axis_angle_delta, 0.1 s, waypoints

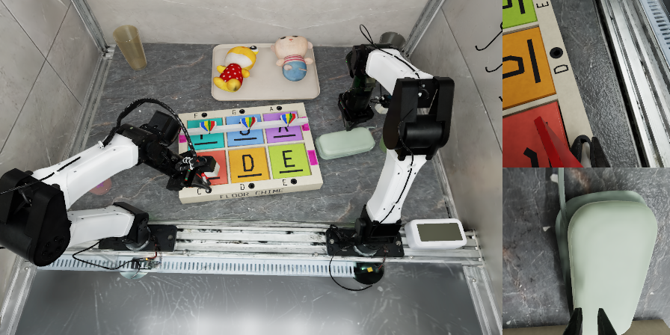R 342 -289 79, -12 -4 -99, -96 -24 12, 14. L 128 126 95, -13 -67 -73, -98 18 1, 6. Camera -197 -1 840, 45 1 -89, 2 -100 1

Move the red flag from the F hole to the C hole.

right position: 0.0 0.0 0.0; rotation: 0.35 -0.94 -0.01 0.2; gripper: 1.4
left position: 0.1 0.0 -0.5; rotation: -0.31 -0.92 0.22 0.6; gripper: 0.0
